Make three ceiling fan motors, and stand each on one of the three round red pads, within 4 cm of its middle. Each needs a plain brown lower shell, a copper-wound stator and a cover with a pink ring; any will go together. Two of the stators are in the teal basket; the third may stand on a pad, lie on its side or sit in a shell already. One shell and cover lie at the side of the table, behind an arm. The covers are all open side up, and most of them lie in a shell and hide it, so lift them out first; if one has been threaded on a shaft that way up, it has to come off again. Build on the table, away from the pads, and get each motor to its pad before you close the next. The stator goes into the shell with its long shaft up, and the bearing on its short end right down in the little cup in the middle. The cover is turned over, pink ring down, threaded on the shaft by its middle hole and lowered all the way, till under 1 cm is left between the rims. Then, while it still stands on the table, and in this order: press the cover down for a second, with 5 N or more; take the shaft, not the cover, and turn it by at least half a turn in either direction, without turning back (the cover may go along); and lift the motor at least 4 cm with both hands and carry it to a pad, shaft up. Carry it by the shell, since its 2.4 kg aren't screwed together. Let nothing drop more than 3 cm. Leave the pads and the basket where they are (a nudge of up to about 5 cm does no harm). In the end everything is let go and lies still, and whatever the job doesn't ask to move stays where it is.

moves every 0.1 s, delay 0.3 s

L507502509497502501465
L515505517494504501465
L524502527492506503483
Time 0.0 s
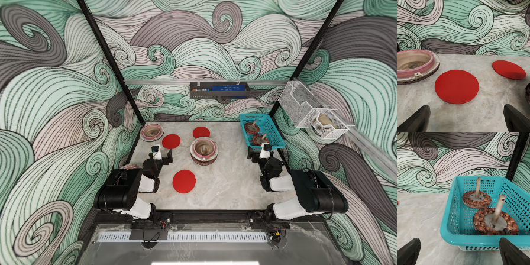C550 R594668358502513599600498498090 L443668355514515598599492487090

L530501531490508505500
L528505527489507506500
L529505523487507507500
L532504519486508508500
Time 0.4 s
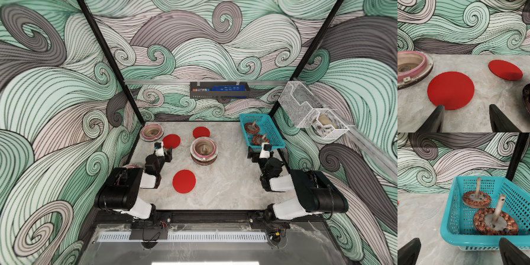C550 R594668358502513599600498498090 L450666362520519596598492481056

L535501519486509509500
L536496514486509510500
L536493509486509510500
L536493505486509510500
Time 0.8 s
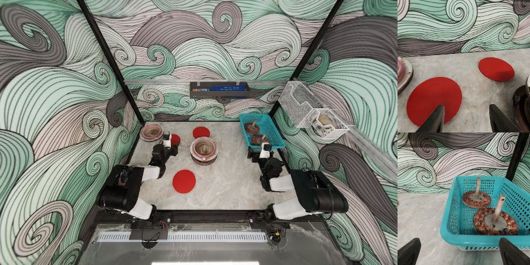C550 R594668358502513599600498498090 L461664370528529592596495472056

L536491500486509511500
L536489496485510511500
L531491493486509511500
L531493487485509511500
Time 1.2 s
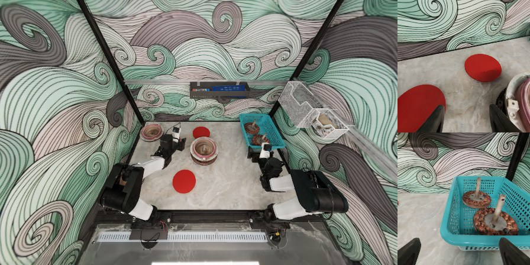C550 R594668358502513599600498498090 L474659374535541584593499463056

L532497482483509512500
L526501484485507511500
L527506481483507511500
L527513477480507513500
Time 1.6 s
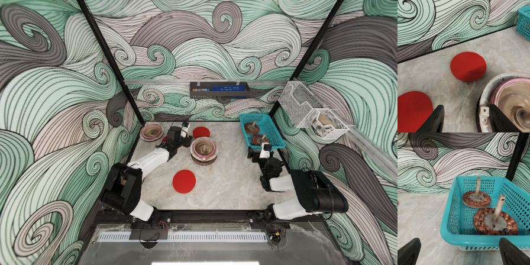C550 R594668358502513599600498498090 L486653373539553575588502453056

L530518473477508514500
L528519472478507513500
L516520476482504511500
L508523479483502511500
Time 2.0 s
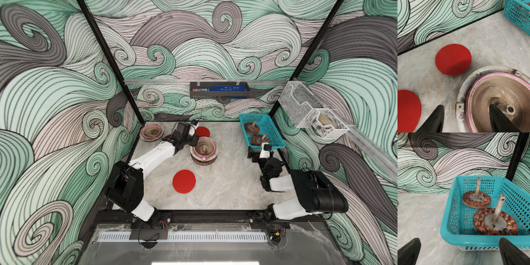C550 R594668358502513599600498498090 L498653368541567563583502444056

L505521483486500509500
L506516487488500508500
L507513488490500506500
L505509491492500505500
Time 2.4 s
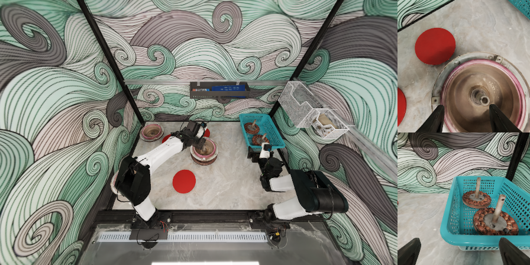C550 R594668358502513599600498498090 L504658363537579549580501440056

L504508492493500505500
L504507492494500505500
L505507492494500504500
L505507492494500504500
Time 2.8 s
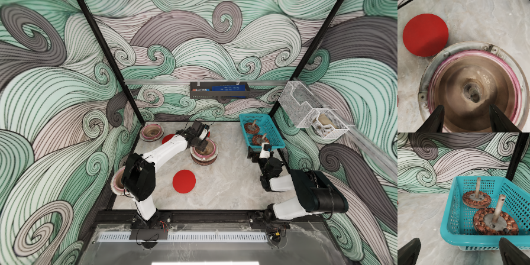C550 R594668358502513599600498498090 L506661360533584542579499439056

L503506494495499504500
L502504496497499503500
L501502497498499502500
hold
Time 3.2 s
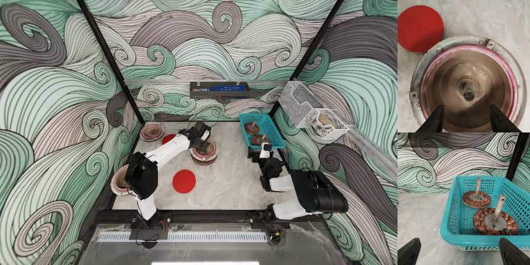C550 R594668358502513599600498498090 L508663358532587539579499438056

hold
hold
hold
hold
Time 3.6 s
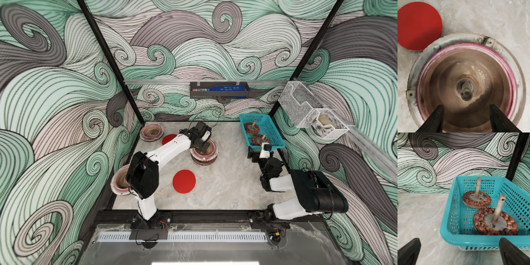C550 R594668358502513599600498498090 L508663358531587538579499439056

hold
hold
hold
hold
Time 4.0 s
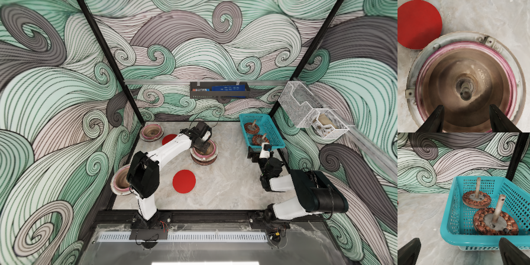C550 R594668358502513599600498498090 L508664358530588537579499439056

L503509504
L505518507
L507530510
L508537510
L506536508
L505532507
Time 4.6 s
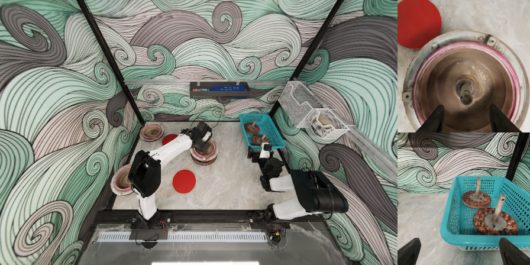C550 R594668358502513599600498498090 L509667359529588536579499439056

L504519506
L503509504
L501504502
L499504500
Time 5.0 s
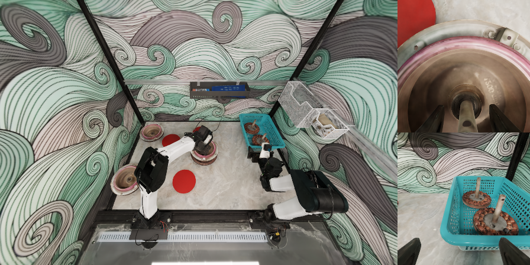C550 R594668358502513599600498498090 L511677361529589536579499439056

L499505499
L498506498
L498504498
L499502499
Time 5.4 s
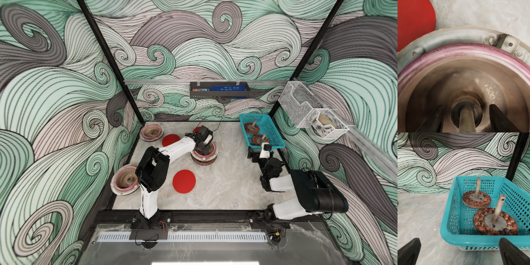C550 R594668358502513599600498498090 L511677362530588537579499439056

L499501498
L498501498
L498501498499500501460
L498501498499500501460
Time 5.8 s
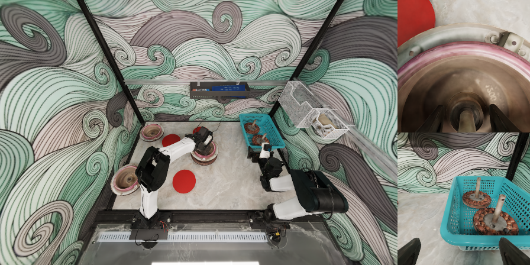C550 R594668358502513599600498498090 L512678362530588538579499439056

L499499498499500500463
L499499498499501500464
L499499498499501500464
L499499498
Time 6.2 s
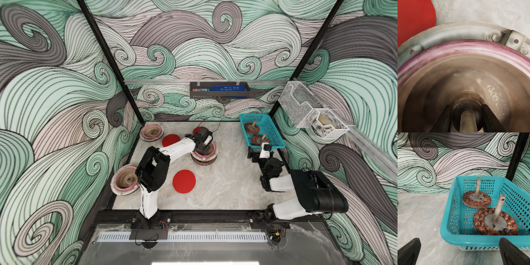C550 R594668358502513599600498498090 L511679362529588538579500439037

L499499498
L499491498
L499483498
L499474498
L500465500
L501458501
L503450504503500498490
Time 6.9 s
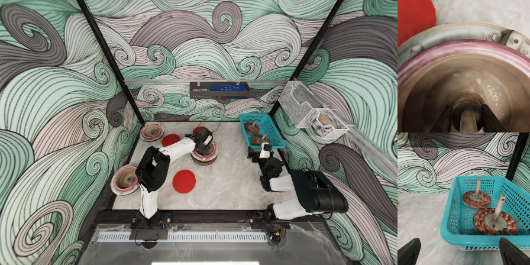C550 R594668358502513599600498498090 L511678361528589536579500439037

L506442507506500496490
L509433513509500493490
L513425517512500491490
L516426522515500489490
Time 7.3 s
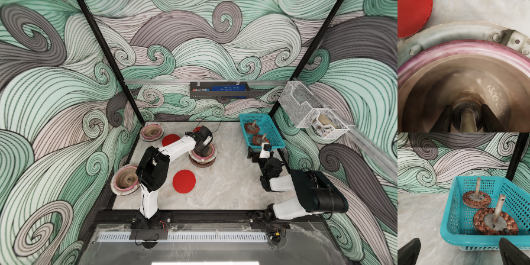C550 R594668358502513599600498498090 L508679357522594527579499439037

L520427526518500487490
L522430529520500486490
L523430531520500485490
L523430531520500485490
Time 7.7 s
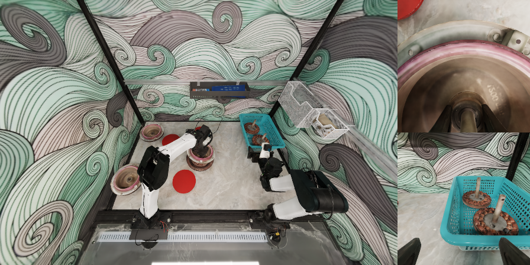C550 R594668358502513599600498498090 L505678354517597520579499439037

L523430531521500485490
L523432531521500485490
L522437530521500485490
L519444525518500487490
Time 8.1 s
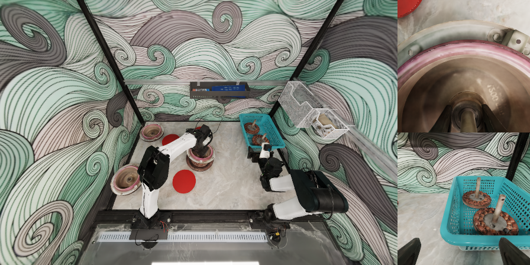C550 R594668358502513599600498498090 L505676354516597519579499439037

L515462520513500490490
L514477518510500493490
L508498510504500497490
L502518502
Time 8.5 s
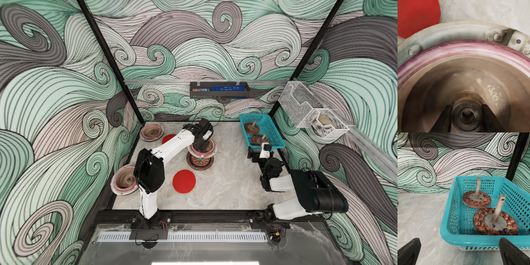C550 R594668358502513599600498498090 L508661358524592531579499439037

L500526499495500503490
L500526499495500503490
L500525499496500503490
L500525499496500503490
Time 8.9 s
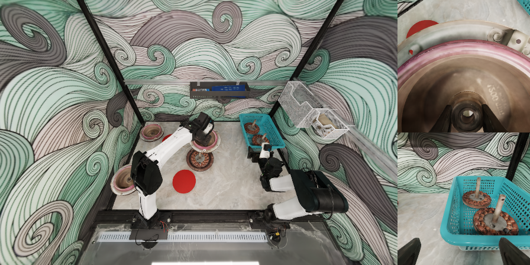C550 R594668358502513599600498498090 L511651362531586540579500439037

L500522499496500503490
L502515501
L502508502
L501502502
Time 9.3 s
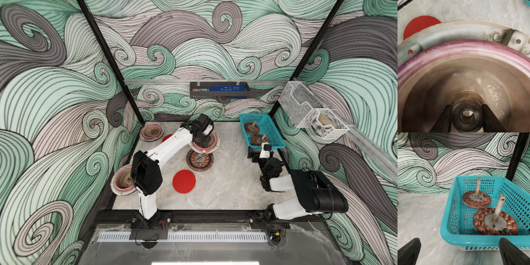C550 R594668358502513599600498498090 L510656361529588537579500439037

L501498501
hold
hold
hold
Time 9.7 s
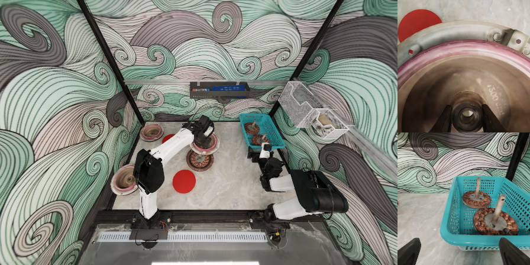C550 R594668358502513599600498498090 L511658361529589536579500439037

L505493496500502500490
L511488492499504500490
L520484482499509500490
L526480474499512500490
L528488466499514500490
L527497461499513501490
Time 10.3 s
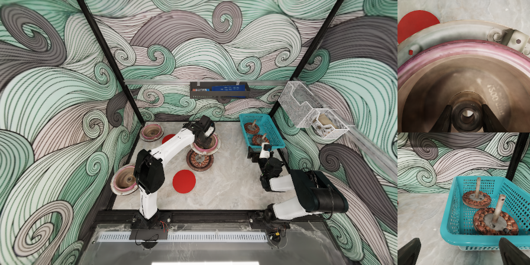C550 R594668358502513599600498498090 L513657360529589536578500437037

L522502462499512501490
R495499501500498501460 L517508462499510501490
R491498502499496503460 L515508464500508499490
R487497503499494504470 L515504467502507497490
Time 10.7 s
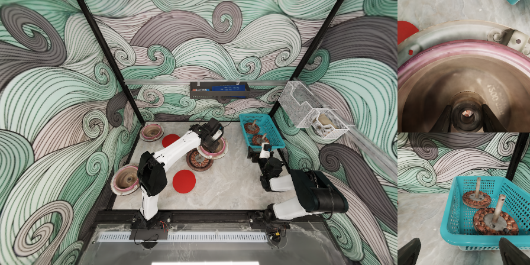C550 R594668358502513599600498498090 L524656351533589531569500427037

R480492504499491507489 L516499469504506495490
R474485505501488509494 L518497471505506494490
R471481506501487510500 L518496473505505494490
R469483505500486511500 L518500474504504494490
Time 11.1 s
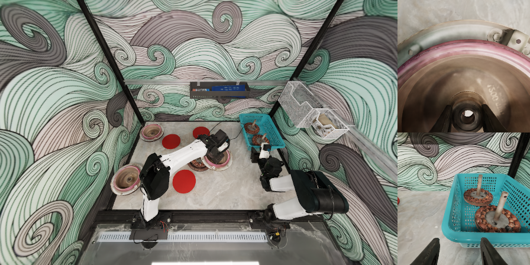C550 R592669358500516599600499500043 L530667338532592523560499420037

R467487504498485511500 L517504475504503495490
R468489504496485511500 L515506476503502495490
R468492503495485511500 L515508477503501495490
R468492503494485511500 L515511478503501495490
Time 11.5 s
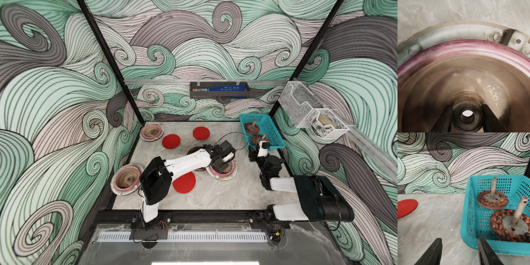C550 R585666359488515598599507511040 L536673326535591521553499415037

R468495502494485511500 L515513480504501495490
R465497501491483512500 L515518481503501496490
R463498500490482512500 L515522482503500496490
R461500500487481513500 L511525489503499497490
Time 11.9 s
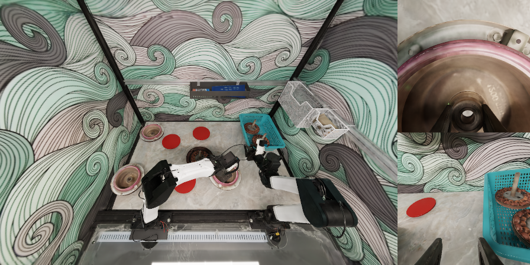C550 R576665360472519594595519524040 L542681315538590519548498412037

R460503499486481513500 L507529496502498498490
R461508497484481513500 L502534502501497500490
R462513496482481513500 L499537506501497500490
R464516494480482512500 L499532507502497500490
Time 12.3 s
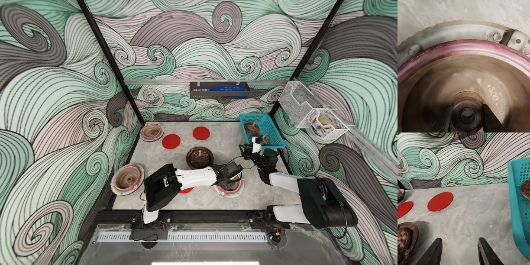C550 R567665360457524587589530535040 L546687309542589519545498411037

R465515494480483512500 L499526506502497500490
R466514493480483512500 L500514506502498499490
R467515492479484511500 L497514505
R469516490479484511500 L494514504500498502520
